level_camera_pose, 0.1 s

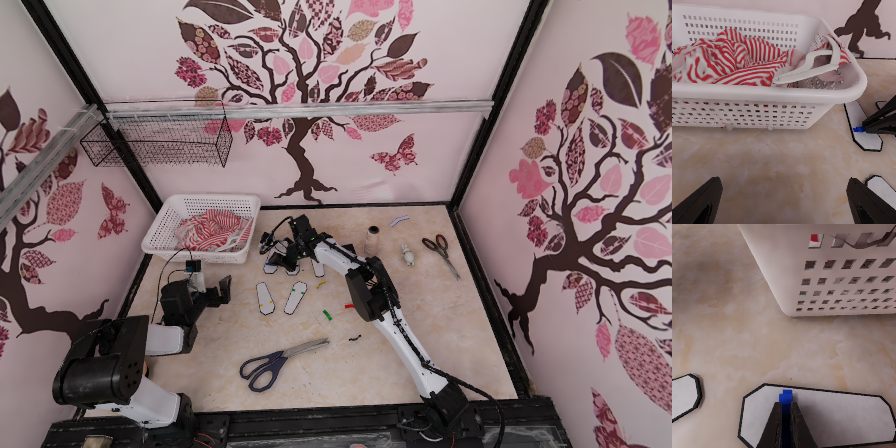R -219 872 597, -81 58 4, 6 1 100, 9. L -372 812 492, 8 38 92, 100 -7 -6, 94. Camera 894, 0 75 66, 100 0 0
R445718399419558504506501600009 L407703373508538592600493494094

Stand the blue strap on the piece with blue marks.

R445719400419559505508501600003
